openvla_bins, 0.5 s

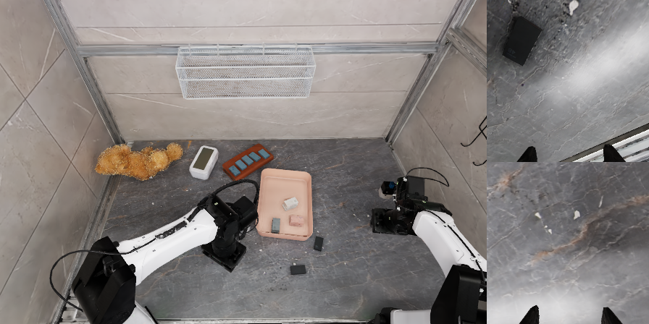R 422 192 874, 4 31 95, 100 7 -7, 44. L -51 275 789, 0 67 74, 83 42 -37, 44. Camera 885, -1 -65 -76

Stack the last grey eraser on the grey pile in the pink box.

128 128 128 128 128 128 124 128 128 128 128 128 128 121
